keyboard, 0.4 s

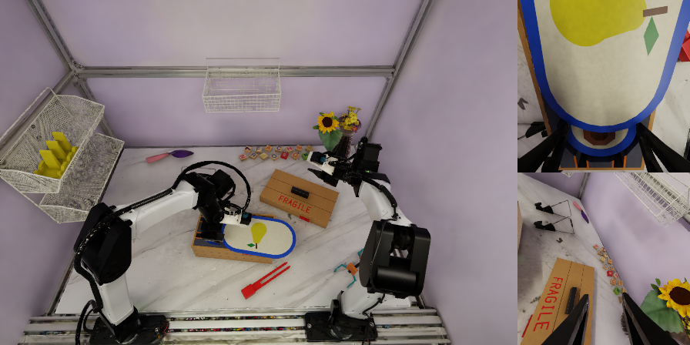R 187 647 566, -66 41 63, 37 -56 74, 43. L -118 782 397, 17 98 -1, -13 1 -99, 85. Camera 881, 0 77 63, 100 0 0

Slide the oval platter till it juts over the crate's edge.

L> d1
